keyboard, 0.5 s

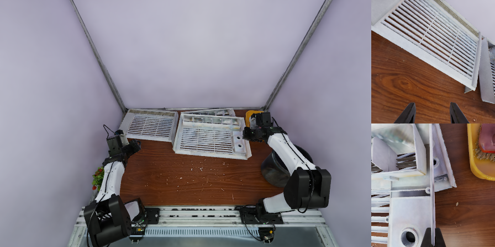R 336 725 495, -10 84 53, 97 20 -13, 4. L -299 736 447, 13 63 76, 85 -46 24, 41. Camera 891, -2 78 63, 100 2 0

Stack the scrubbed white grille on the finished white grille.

R> d3 r11 w51 i2 e1 j2 x4 L> a15 f3 w22 i4 q6 l7
